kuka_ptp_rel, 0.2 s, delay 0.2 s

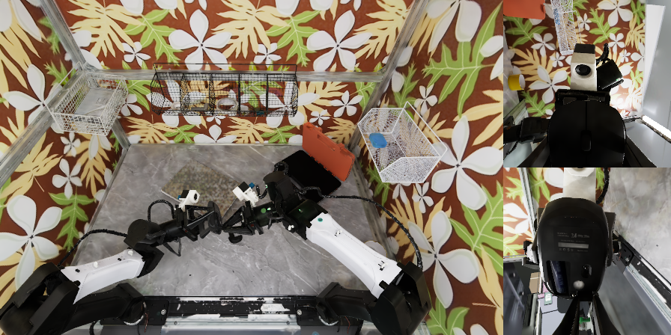R joints 37 71 58 -21 -61 55, 165 6 271, -20 93 -29, 11 -27 -96, 13. L joints -32 68 17 72 41 -105, 200 46 274, 24 -94 26, -4 26 97, 57. Camera -118 -57 882, 63 -1 -78, 0 -100 1

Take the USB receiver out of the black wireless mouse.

R: PTP_REL {A1 -1.72, A2 -0.34, A3 0.73, A4 -2.92, A5 -1.41, A6 -2.22}
R: GRIP(6.9)
L: PTP_REL {A1 0.00, A2 0.00, A3 0.00, A4 0.05, A5 -0.03, A6 0.00}
L: GRIP(30.1)
